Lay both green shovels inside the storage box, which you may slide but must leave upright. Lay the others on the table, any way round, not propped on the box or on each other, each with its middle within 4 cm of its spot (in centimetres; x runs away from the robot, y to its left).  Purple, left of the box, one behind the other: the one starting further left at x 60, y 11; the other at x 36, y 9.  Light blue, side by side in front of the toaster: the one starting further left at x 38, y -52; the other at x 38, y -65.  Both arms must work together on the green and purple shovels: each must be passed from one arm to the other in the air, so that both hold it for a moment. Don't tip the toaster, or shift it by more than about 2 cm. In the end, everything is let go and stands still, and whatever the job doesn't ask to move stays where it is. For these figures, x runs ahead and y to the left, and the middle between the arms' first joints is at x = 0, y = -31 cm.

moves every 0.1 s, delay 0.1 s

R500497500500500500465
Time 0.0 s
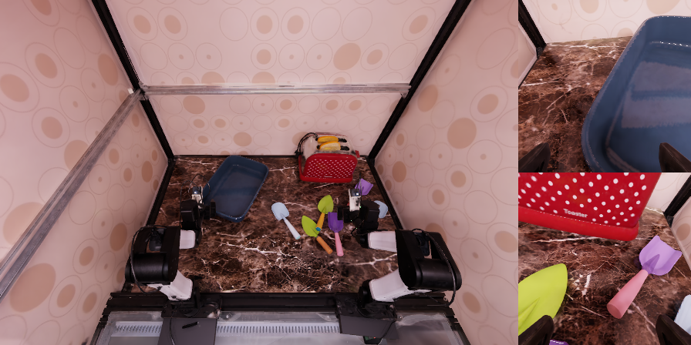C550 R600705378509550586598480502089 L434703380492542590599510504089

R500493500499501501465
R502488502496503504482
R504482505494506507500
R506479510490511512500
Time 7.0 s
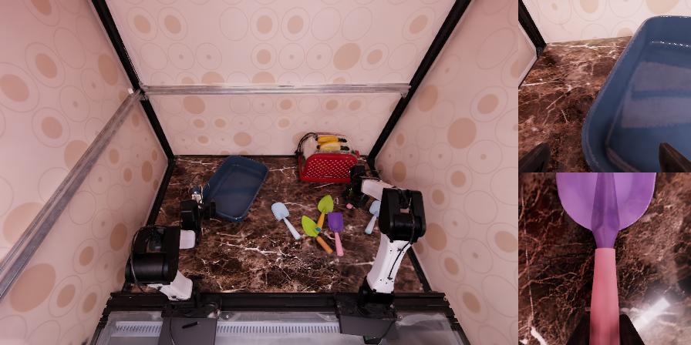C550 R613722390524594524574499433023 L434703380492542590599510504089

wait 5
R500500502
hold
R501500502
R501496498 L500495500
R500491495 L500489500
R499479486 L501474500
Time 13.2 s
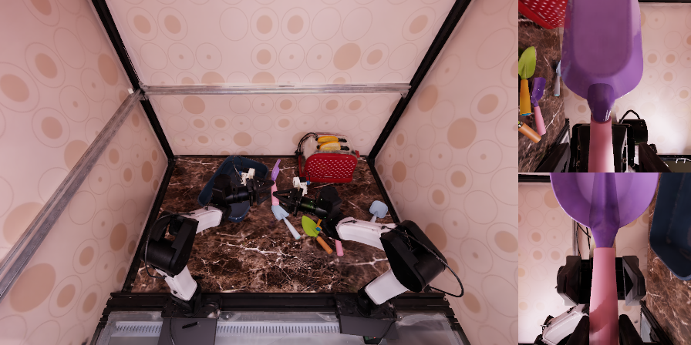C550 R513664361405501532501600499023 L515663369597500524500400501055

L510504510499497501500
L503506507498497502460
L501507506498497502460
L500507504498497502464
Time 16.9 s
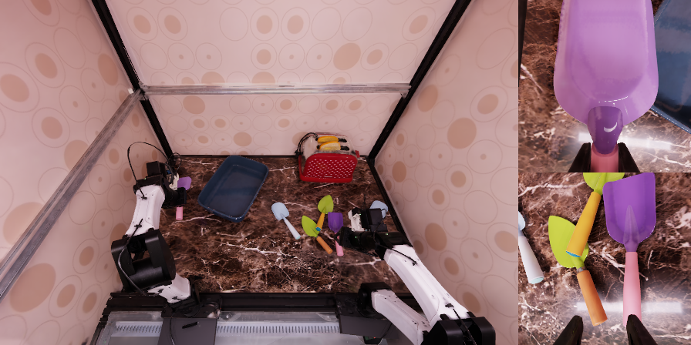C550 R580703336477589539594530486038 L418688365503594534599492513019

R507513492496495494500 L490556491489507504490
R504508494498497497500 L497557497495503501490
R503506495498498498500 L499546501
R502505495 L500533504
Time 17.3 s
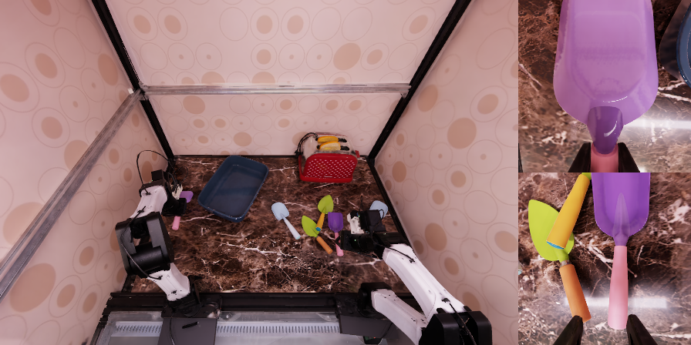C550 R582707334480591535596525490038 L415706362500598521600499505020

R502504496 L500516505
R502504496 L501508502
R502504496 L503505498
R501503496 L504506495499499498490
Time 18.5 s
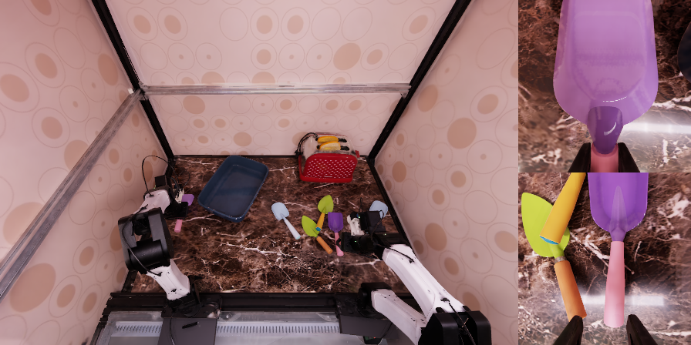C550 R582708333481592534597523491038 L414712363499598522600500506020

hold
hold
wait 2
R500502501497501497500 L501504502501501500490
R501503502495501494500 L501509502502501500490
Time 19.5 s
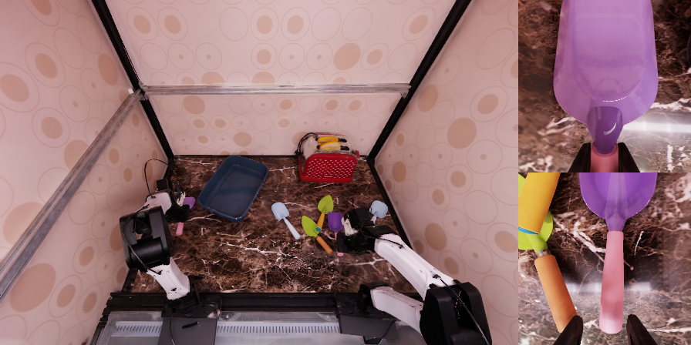C550 R582714332491598519599511491038 L415717362500598521600499506020

R506522513501503490500 L498510507505501501530
R504520511503503494500 L498504507504501501530
R503514508504503497500 L498501505503501501524
R501509507504502499500 L499502502
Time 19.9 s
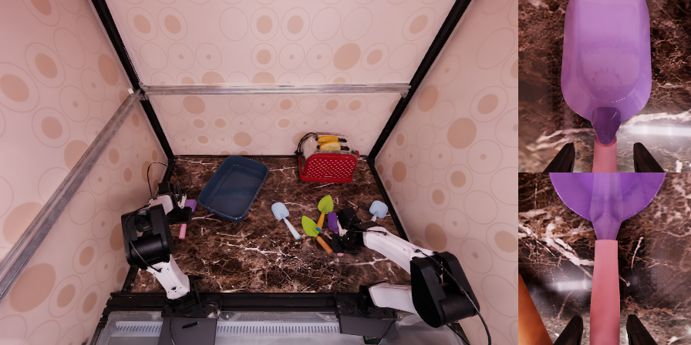C550 R583722333501599515600500490038 L415721363500597523600499506047

R500504507504501499462 L500502501
R500502505503501500462 L500502500
R500501503502501499478 L500503499
R500501503501501499478 L500503498
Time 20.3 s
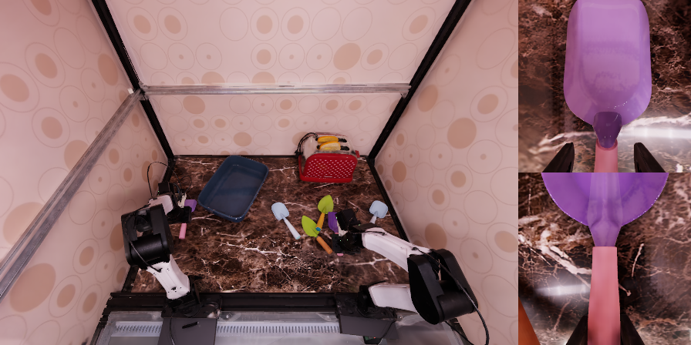C550 R583723334502598517599500490023 L415721364499597525600499506048

R500501502501501499478 L500502498
R500501502
hold
hold
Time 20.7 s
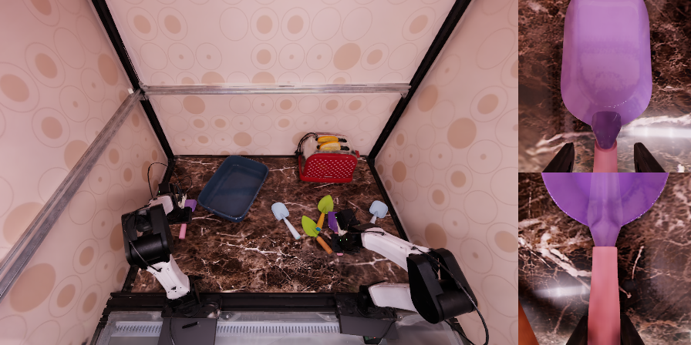C550 R583723335502598518599500489023 L415721363500597525600499505048

hold
hold
R500494500 L500493499
R500488500 L500487498
R500470500 L500468496
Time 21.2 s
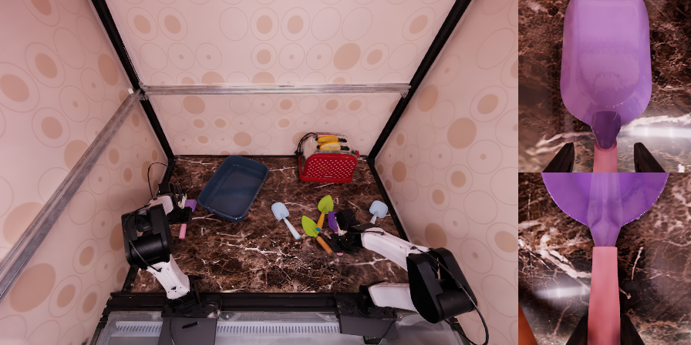C550 R583723335503598518599499489023 L415721363500597524600499505048

R499453501501500501490 L499449496
R492440507505502506490 L504431499506498500500
R485437506507504510490 L511423500509497499500
R472448505509507518490 L529435496513493495507
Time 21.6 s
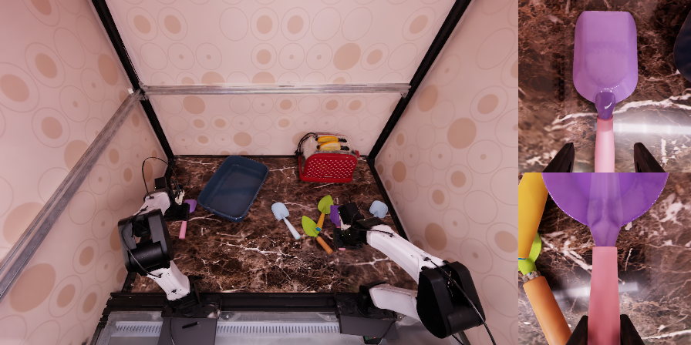C550 R582711337501597522599502487023 L415709363500597526600499505048

R461456507511509525490 L543449495516489491507
R449460513514510535490 L562460497521486483500
R439457521517511543490 L571466499526484477500
R432453528519509549490 L575464505529483470500
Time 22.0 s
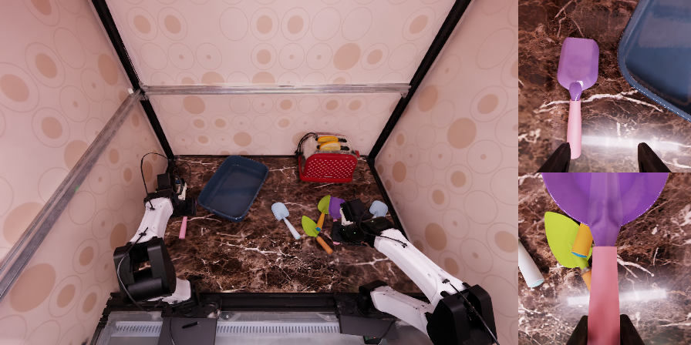C550 R572699339483593533595524480023 L429695360505591541599490512054

R428453530518505552490 L577459511531483464500
R426450531515500553490 L577454516529485458500
R425444533515496554490 L578452517527487454500
R424439534513491553490 L578450517523492450500
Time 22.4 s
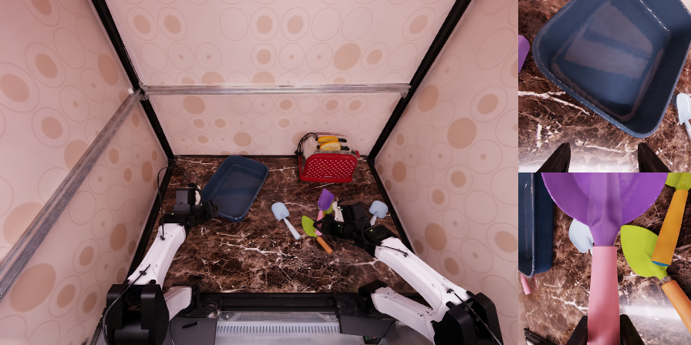C550 R554692346449572546573565478023 L454689359525574562589457516054

R424436532513487552490 L579447515520496447500
R425432530512482550490 L579443515516501444500
R427428526512478548490 L581438513513505442500
R436427522513476542490 L576439512509509444500
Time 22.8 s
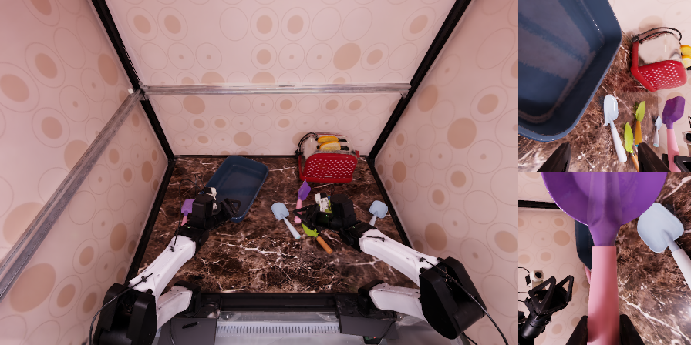C550 R533685355420543542539590482023 L479683361552548570559420511054

R443423519515476538490 L572440508507512447500
R457424512517480531490 L556442506506512455500
R469434505516483524490 L545444502506511462500
R483449499514487516490 L527450500507508473500
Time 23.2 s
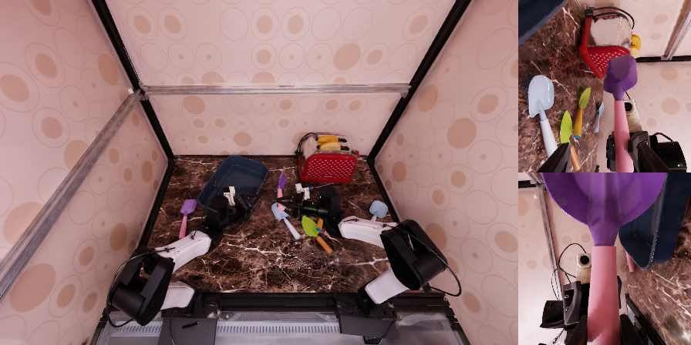C550 R516675362405516529512598486023 L501677364574522564521403510054

R491461498512491510490 L517456500508505481500
R495471498511494507490 L509463500508503487500
R496476498510496505490 L506469500507501491500
R497477499509497505490 L505474500506501493500
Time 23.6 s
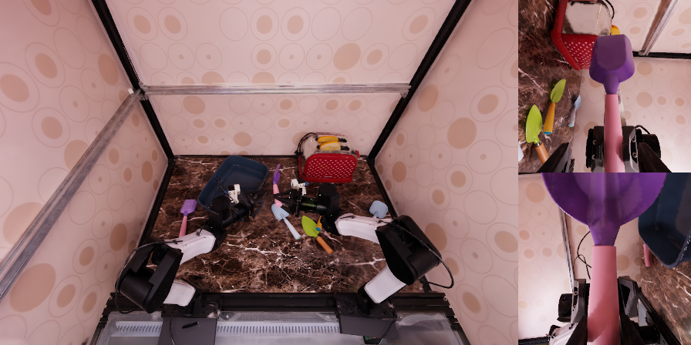C550 R514669362403507523505599490023 L505671364579509561506400508054

R497479500509497504490 L505477500506501495500
R497481500508497503490 L504478501506501495500
R498487500506498502490 L503481501505500496500
R500494500504499501490 L502485501504500497500
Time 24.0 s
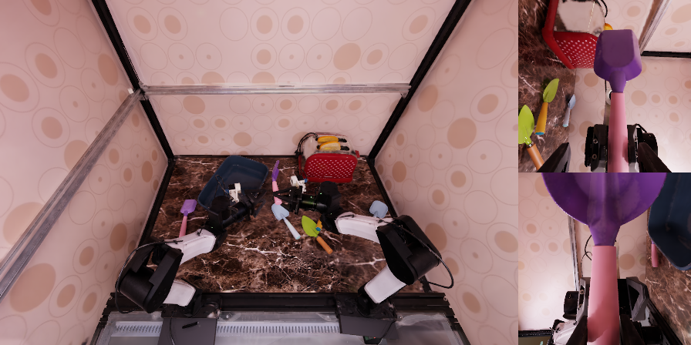C550 R513665362402502521502600496023 L506668364579505560503400505054

L501492500
L500496500
R501502501
R501503501
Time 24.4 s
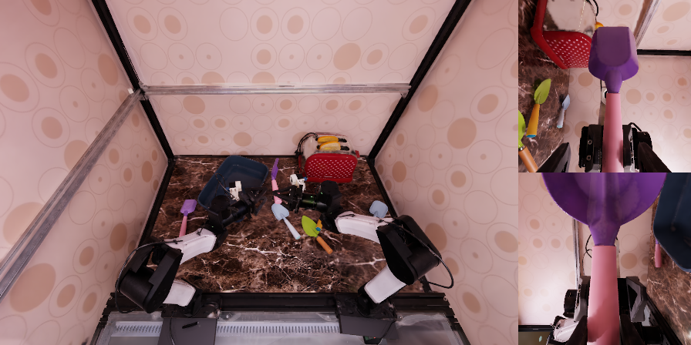C550 R513663361402501520501600499023 L507665364580502560501400503054

R501502501
R501503501
R501502501
R500502500
R500502500
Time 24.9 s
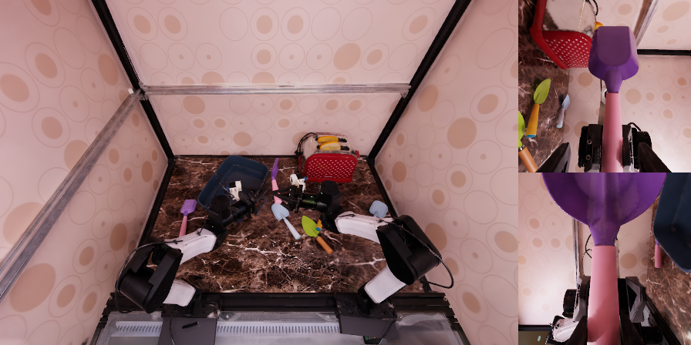C550 R513663361402501520501600499023 L507665364580502560500400503054

R500502500
R501502501
R501502500 L500502501
R500502500 L500502501
R500502499 L504501504
R500502499 L508501507
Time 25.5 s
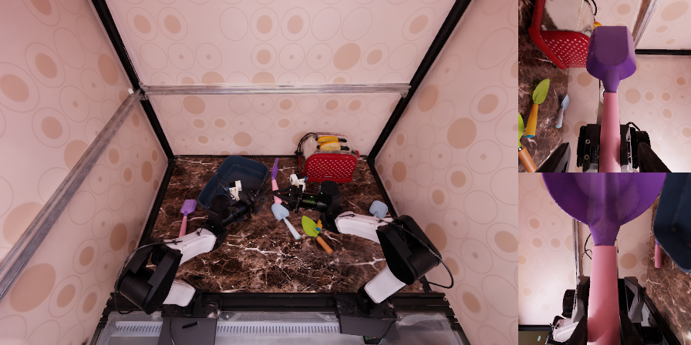C550 R513663361402501520501600499023 L507664364580502560500400502054

R500502500 L518500516500500501500
R500502500 L525504523499499502500
R500502500 L527507526499499503500
L524509524499498503500
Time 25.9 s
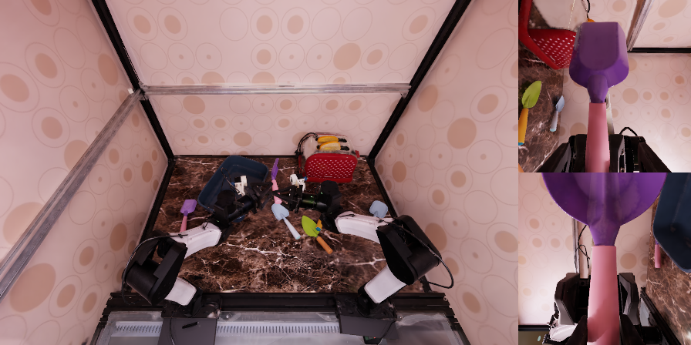C550 R513663361402501520501600499023 L513661368581500559499400500054

L516510518499498503500
L510512513499498503500
L504513508498498503460
L502513506498498503460
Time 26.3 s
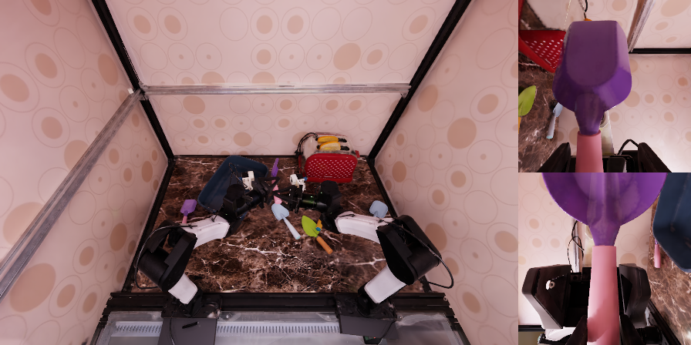C550 R513663361402501520501600499023 L518661373580501559501400500046

R500503500 L501508505499499501464
R500504500 L501504504501499501473
R500504500 L501504504501499501473
R500504500 L501504504501499501473
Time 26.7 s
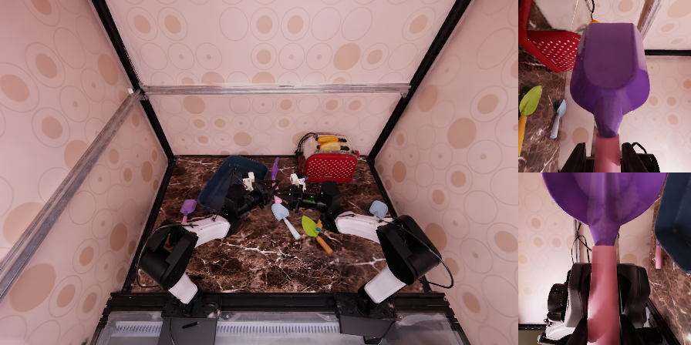C550 R513663361402500520500600500023 L519663373580503560502400502028

R500504499 L501503504
R500503499 L500503503
R499503499 L499502503
R499502498 L499502502
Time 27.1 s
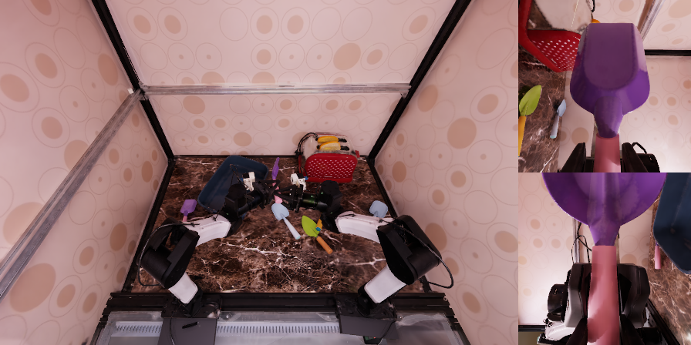C550 R513663362402501521501600500023 L519663373580503559501400503028

R499502498498500500532 L499502502
R499502498498500500532 L499502502
R499502498498499500530 L499501502
R499501498498499500529 L499501501
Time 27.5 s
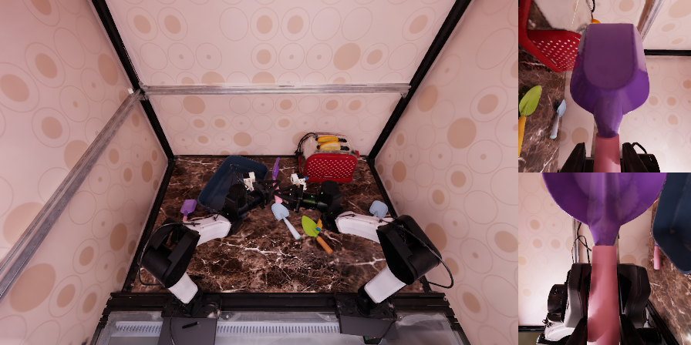C550 R513663362402501521501600500023 L519664373580503559501400503029

R502501497499499500529 L496501500
R504501497499500500529 L494501498
R515502494499501499529 L483502494502498502490
R526504492499501498529 L473503490502497504490
R538509487501505494529 L452506495504493511490
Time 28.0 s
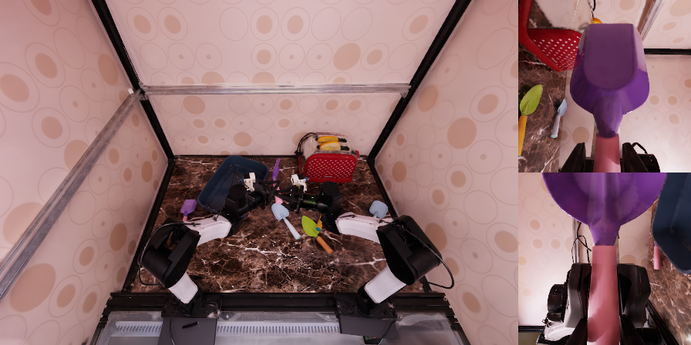C550 R514665360402502521501600499026 L519665372581504559503400502027

R549510488505509491524 L432506506505488516477
R547508485513513484500 L428509517505487523482
R543513482517514477500 L430520522503488529482
R545526481518513467500 L430530528499489535482
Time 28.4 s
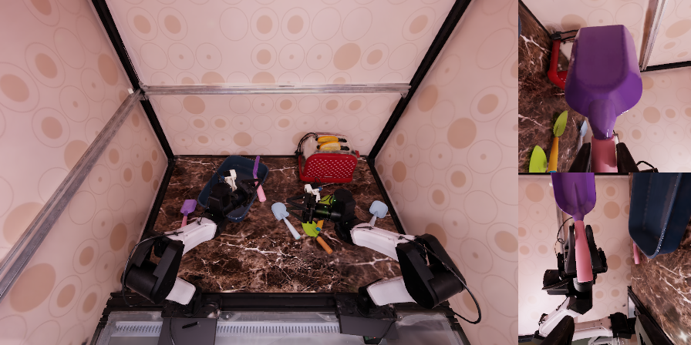C550 R527671354405513529513599496053 L498666378568512572522403495019

R548537482517513460500 L430529532497490537490
R552547482515509452500 L431525533496493538490
R554553480512505447500 L431530534493495539490
R556554478509498442500 L430537532488497538490
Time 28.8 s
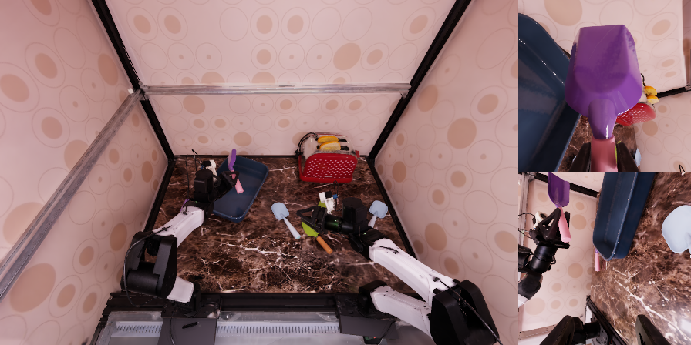C550 R539680347418540542547588507053 L473671393546532583559419498019

R557549477508493440500 L430539530485498537490
R557541478508485440500 L430537529482500536490
R556536477506479441500 L430534528481502535490
R551529481504476447500 L430533528478504533490
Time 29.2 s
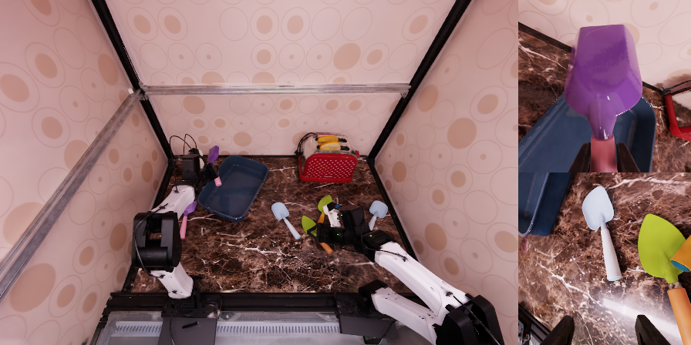C550 R554697338449577538586549514053 L448680408523555580587451509019

R546523485501476453500 L429534525476506530490
R536513492501480465500 L434537522474507526490
R526504498502484475500 L439541517473508522490
R515495505504490485500 L456551509476506515490
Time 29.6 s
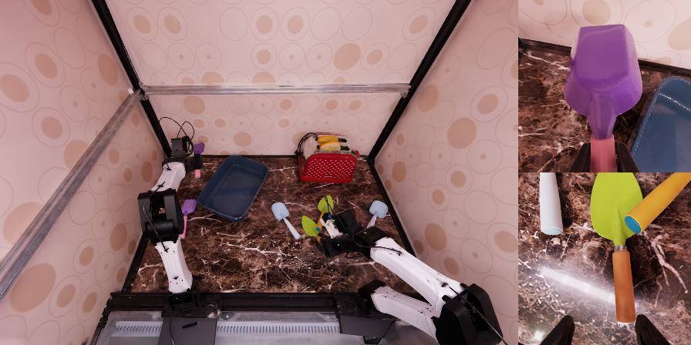C550 R566708330480595525593511534053 L423687423502572569599487510019

R507490510506494492500 L470558502479505509490
R503488512506497497500 L488560494484503501490
R501488513506499500500 L498554495490501497490
R499488512506499501500 L502535495495499494490
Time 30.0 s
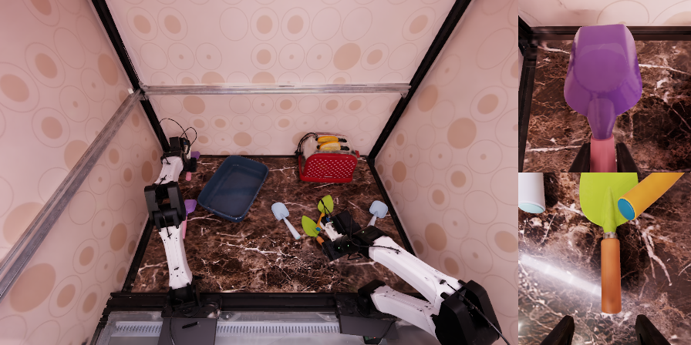C550 R569709328488596523591502541053 L412704427494583555600505503019

R499488513506500501500 L502521497499497494490
R498489511505500501500 L503511498500496493490
R499492509504500501500 L503509497500496493490
R500495505 L504508496499496492490
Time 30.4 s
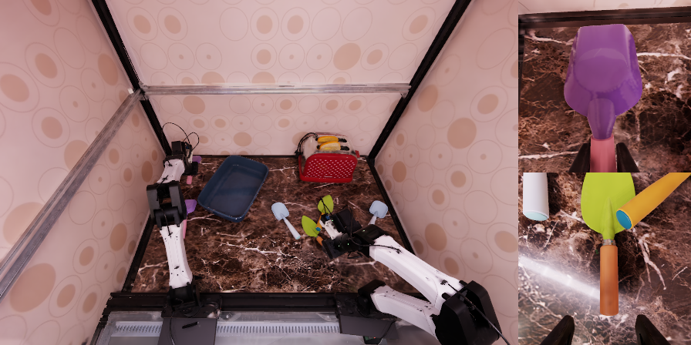C550 R569707330487596526591500542053 L412709427494584554600507502019

R500498503 L504509495499496492490
R499498502 L504509494498496492490
L504510494498496492490
L504508495498496492490
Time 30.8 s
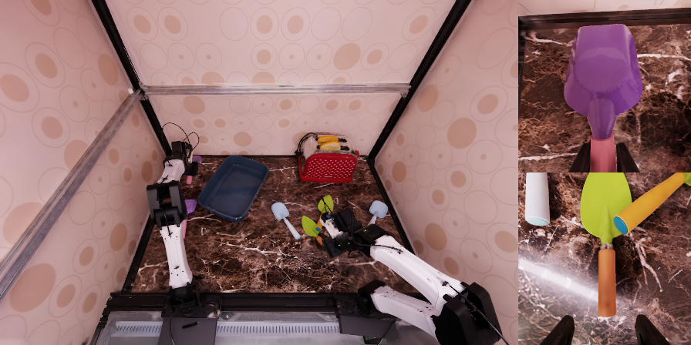C550 R569706331487595528591500542053 L412709427493584554600507502019

L503506496499497493490
L503504497499498495490
L503503498499499497490
L503500499
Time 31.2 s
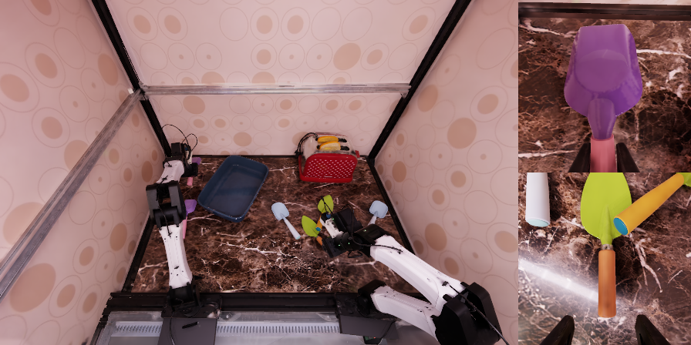C550 R569706331487595528591500542053 L412711426496585553600501505019

L502500500
hold
hold
hold
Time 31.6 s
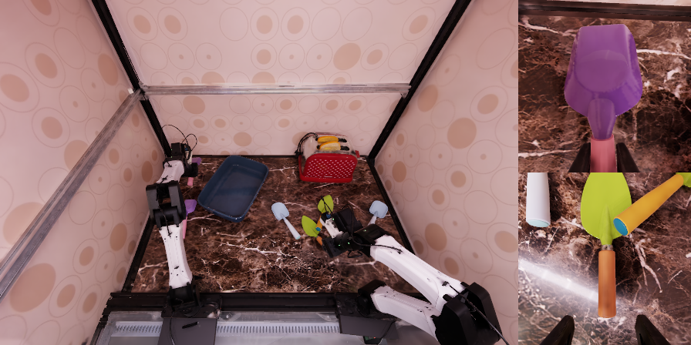C550 R569706331487595528591500542053 L412711426497585553600500506019

hold
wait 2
R500506500 L501503501501501500490
R500511501 L501507501502501500490
R501524501 L502516501503501500490
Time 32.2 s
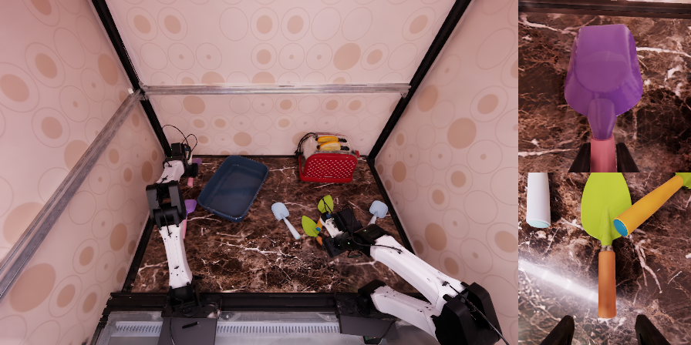C550 R569706332487595529591500542053 L413712426497585552600500506019

R503537499499500500500 L503523501504501500490
R504543497 L502520503505501500490
R502539499 L501514506506501500490
R500526502 L500505509506500500530
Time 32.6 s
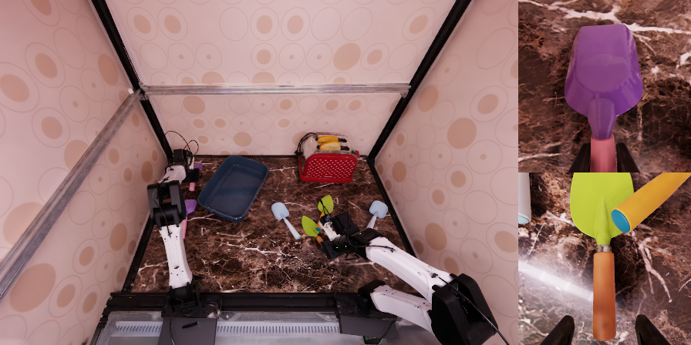C550 R570715332488595528591500541053 L413720424498586552600499505019

R499518502 L501502507505500500530
R500511500501499501460 L501501505504500500524
R501510497500499500460 L501502502
R502511494498499500466 L501502500
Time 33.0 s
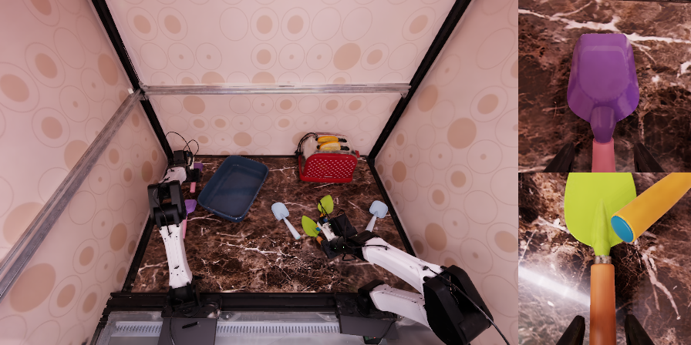C550 R569718334486594531591500541028 L413720426497583556600500505048

R503511492497499499479
R503510492497499499479 L501502499
R503510491497499499479
R503510491497499499490
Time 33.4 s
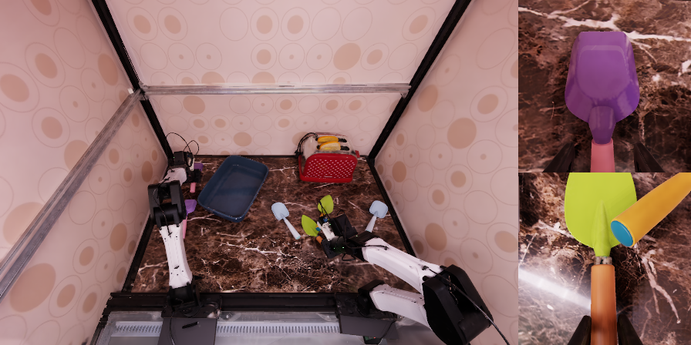C550 R568718335486594532591500541021 L413721426498583556600499505048

R504509490496500499490 L500498501
R504508489495500498490 L500498500
R505508489495500498490 L500498500
R504507489495500498490 L500498500
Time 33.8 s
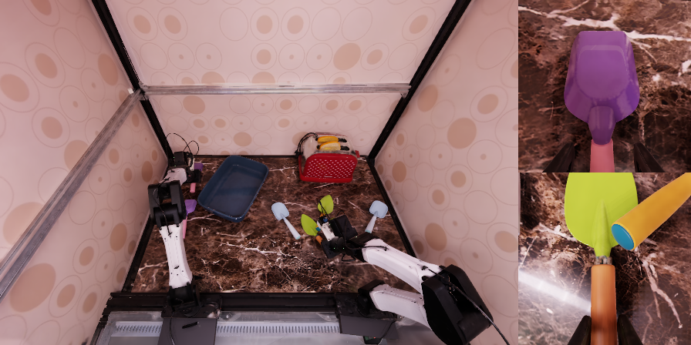C550 R568719335485593534591500542021 L413721426498583556600499505048

R504507490495500498490
R504506490495500498490 L500498500
R504506490495500498490
R504506490495500498490
R504506491495500498490
R504506491496500498490
R504505491496500498490
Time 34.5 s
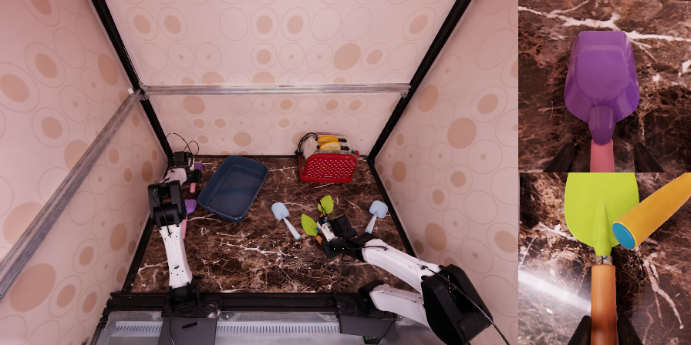C550 R568719335485593533591500542021 L413721426498583556600499505048

R504504492496500498490
R504504492497500498490
R504503493497500498490
R504504493497500498490
R504504493497500498490
R504503493497500498490
R504503493497500498490
R504503493497500498490
R504503493497500498490
R504503493497500498490
R504503493497500498490
R501503493497500498490 L500493498
R498502493497500498490 L500486496
R492500493497501498490 L500468492
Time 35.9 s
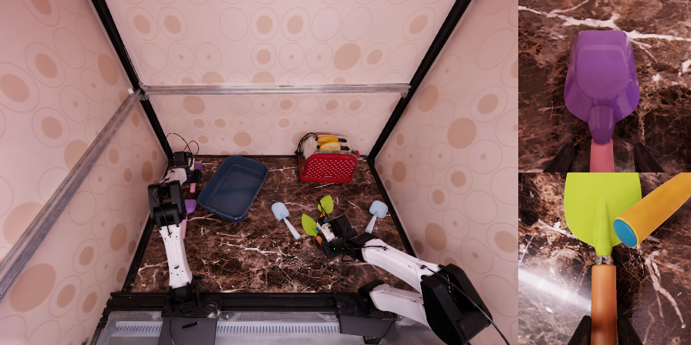C550 R568720335485593533591500542021 L413721425498583556600499505048

R485498493497501499490 L501450489
R481489494 L507436486503500497500
R479481499 L513431483506499494500
R478467504501503507490 L528442477510497487507
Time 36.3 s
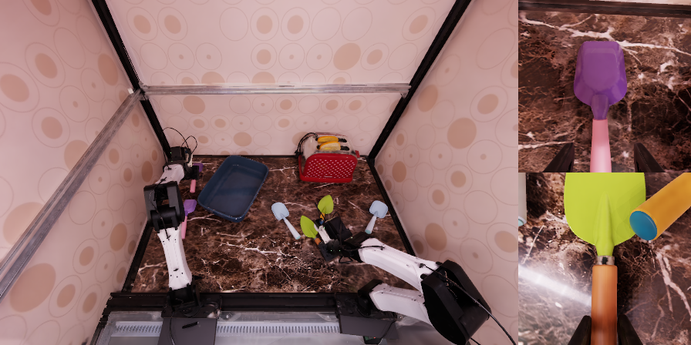C550 R566720332489595529591498542021 L414708423499582557600498505048

R477454511504506511490 L540458470511496480507
R468443525510513522490 L556471464514496470500
R456433540516518533490 L568471467518497463500
R440427554520524546490 L575465468519499458500
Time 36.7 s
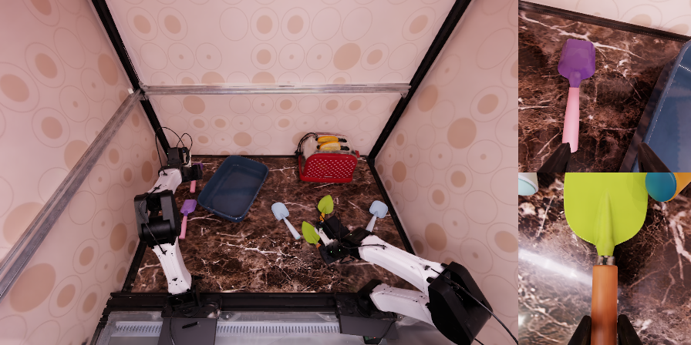C550 R565715325490598518593503537021 L426696409511577563597478510054

R430423562521528556490 L576455472520500455500
R424418568520529563490 L576449473518503454500
R420411572520528568490 L577450470515505452500
R420406571517523570490 L577452467510510452500
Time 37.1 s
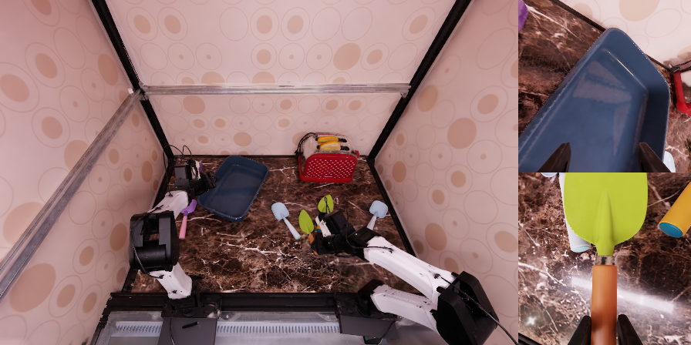C550 R553707332462589527593536511021 L450689395538558572579439507054

R420401569515518570490 L577453465506513453500
R421395567513511570490 L576452463502517455500
R423389564513507570490 L576451460499519456500
R428385560514502567490 L572453459496521460500
